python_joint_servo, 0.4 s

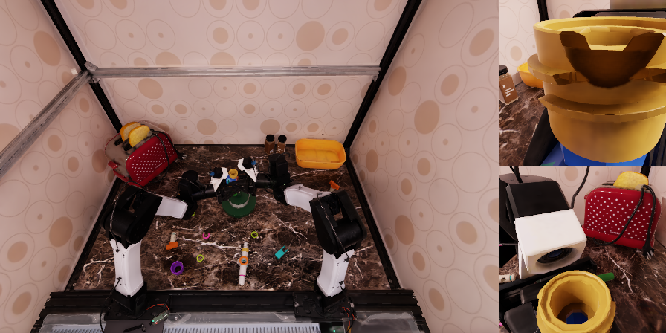R joints 27 106 62 25 -56 -18, 384 -1 187, 18 97 -18, 98 -18 2, 31. L joints -26 116 54 58 48 6, 388 -13 148, 29 -96 -5, -96 -29 -3, 35. Camera -131 -52 878, 64 -1 -77, -1 -100 1
right.servo_j([0.469, 1.850, 1.081, 0.430, -0.985, -0.313])
right.gripper.move(0.031)
left.servo_j([-0.445, 2.030, 0.936, 1.005, 0.846, 0.097])
left.gripper.move(0.035)

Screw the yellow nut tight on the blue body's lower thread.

right.servo_j([0.466, 1.829, 1.067, 0.451, -0.826, -0.279])
right.gripper.move(0.020)
left.servo_j([-0.461, 1.998, 0.914, 0.973, 0.699, 0.076])
left.gripper.move(0.024)
